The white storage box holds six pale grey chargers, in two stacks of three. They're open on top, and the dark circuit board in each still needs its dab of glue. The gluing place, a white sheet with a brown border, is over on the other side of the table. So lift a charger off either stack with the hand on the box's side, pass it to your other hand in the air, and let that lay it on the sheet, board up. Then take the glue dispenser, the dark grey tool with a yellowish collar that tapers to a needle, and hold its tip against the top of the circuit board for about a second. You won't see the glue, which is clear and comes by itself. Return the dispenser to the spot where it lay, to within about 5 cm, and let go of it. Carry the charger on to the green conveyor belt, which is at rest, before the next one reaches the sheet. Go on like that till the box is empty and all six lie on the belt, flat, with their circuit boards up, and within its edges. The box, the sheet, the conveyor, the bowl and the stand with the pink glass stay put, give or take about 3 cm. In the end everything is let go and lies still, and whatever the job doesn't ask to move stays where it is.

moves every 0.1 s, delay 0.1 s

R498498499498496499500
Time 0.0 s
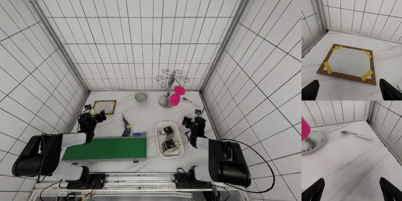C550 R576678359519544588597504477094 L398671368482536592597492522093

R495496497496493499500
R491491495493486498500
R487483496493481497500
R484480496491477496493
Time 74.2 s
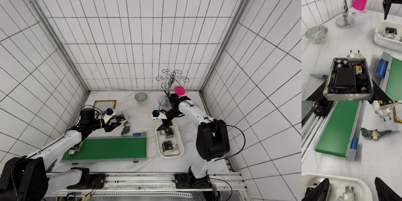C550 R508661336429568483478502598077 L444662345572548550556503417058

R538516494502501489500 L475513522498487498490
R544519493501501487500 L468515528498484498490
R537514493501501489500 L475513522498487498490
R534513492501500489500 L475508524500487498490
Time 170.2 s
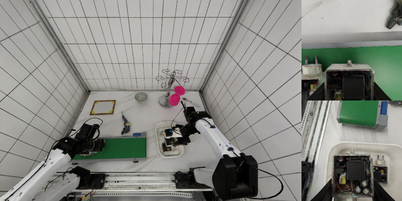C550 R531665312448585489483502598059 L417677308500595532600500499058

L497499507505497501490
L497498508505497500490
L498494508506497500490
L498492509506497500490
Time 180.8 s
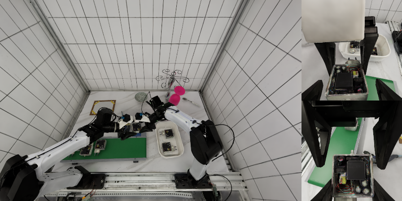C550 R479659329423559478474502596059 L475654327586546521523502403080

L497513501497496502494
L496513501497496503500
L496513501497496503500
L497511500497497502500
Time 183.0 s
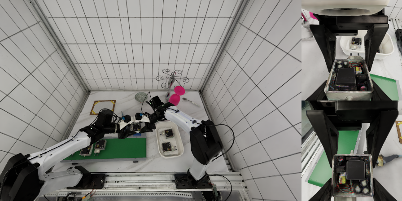C550 R479659329423559477474502596070 L474658327584549523527499404058

L502497501
L502496502
L502496502
L501495503
L502495503
R510493503 L490495500
R519486505 L479496496
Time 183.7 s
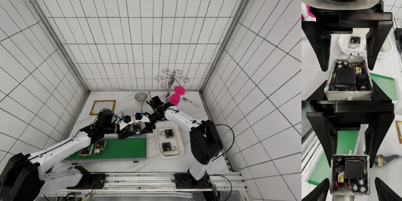C550 R479659329423559477474503596077 L474658326584550522526499403058

R531482508501501498500 L466499501501496499490
R541480509501501496500 L458503504500493499490
R545481506501500494500 L457510505498492500490
R542491500501500490500 L461514511497490501490
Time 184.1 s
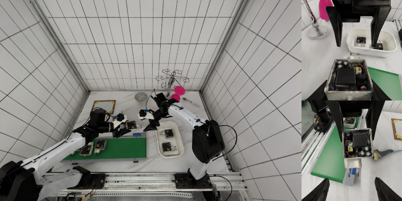C550 R487655333423561479476502597077 L464656330583547529532502405058

R540503496502500486500 L466515516497489501490
R539513493502501483500 L468515521498488500490
R531509494502501486500 L477514516498491500490
R531510495503501486500 L477515518498489500490
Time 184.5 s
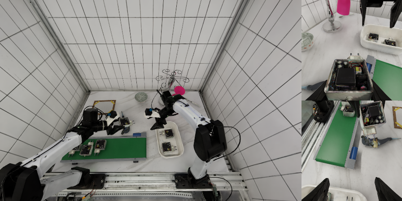C550 R497656334430569481477503597077 L453658337579547540544501410058

R535513496503502485500 L475513521498488499490
R539516497503503483500 L469514528498485499490
R533512496502502485500 L474513523498487500490
R533512496502502485500 L475512523498486500490
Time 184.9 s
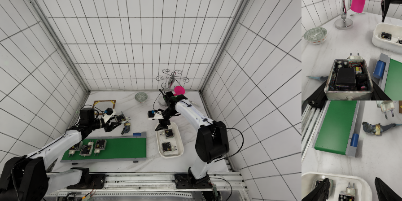C550 R505660335440578485479503598077 L445661345574547548554501416058

R535513496502502484500 L472510527499485500490
R539515496503503482500 L466512533499482500490
R533511495502502485500 L471510527499484500490
R533512495502502485495 L472506529500484500490
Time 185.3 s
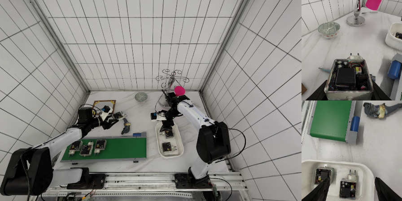C550 R513665335451586488482504598077 L438665352568547556564499423058

R535513496503502484495 L470503532501483500490
R540516496503503482500 L464504538501481500490
R533511498503503486500 L469503531501483500490
R532509500504502486500 L469502531502483500490
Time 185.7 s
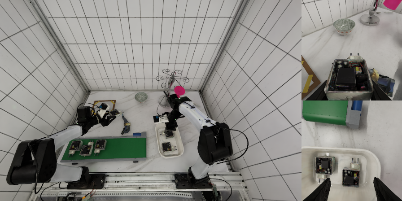C550 R521669335463592490485505599073 L430668360560547564574499432058

R532510501504502486500 L468502533502483500490
R535512500504502484500 L463504538501481500490
R529509499503502487500 L468502531501483500490
R525506499503501489500 L468502530501482500490
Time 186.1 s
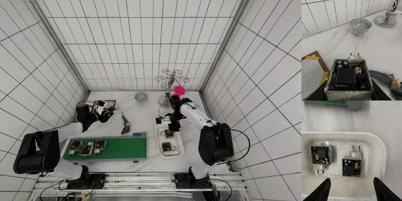C550 R529673335475596492487505599073 L422670369551547572582499442058

R523504500504501490500 L466502532501482500490
R523505499503501491500 L461504537501480500490
R520503498503501492500 L466503530501482500490
R517502498502501493500 L466504529501482500490
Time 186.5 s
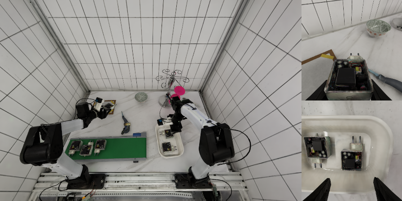C550 R533676336483598494489504599073 L414672378541547578589499454058

R516501498502501494500 L464504531501481500490
R515501498502501494500 L459505536502479500490
R514500497502501495500 L464504528502482500490
R512499497502501496500 L465506526501482500490
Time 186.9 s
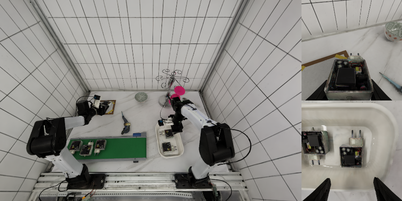C550 R536677336487599495489503599073 L406675387530547583594499466058

R510498497501501497500 L466507526501482499490
R509497497 L466508528502482500490
R508497497 L469507522501484500490
R508497497 L474509515501487500490
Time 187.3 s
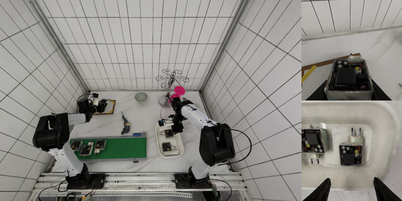C550 R536677336489599496489503599073 L400678394520547586598499478058

R507498496 L478508512502489500490
R505499496 L481509510502490500490
R502500496 L483509508501491500490
R501500497 L484506507502492500490
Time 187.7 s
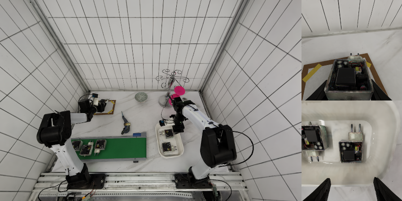C550 R538676336490599498491501600073 L396682397515547587599499484058

R500501497 L486504506502493500490
R500501498 L487504505502494500490
L488506504502494500490
L488506503502494500490
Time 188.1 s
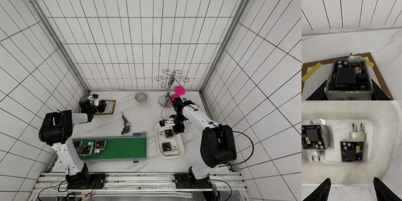C550 R538677336490599497490502599073 L396685398514547587599499485058

L488504503502494500490
L488502502501494500490
L489501501501494500490
L489501501500494500490
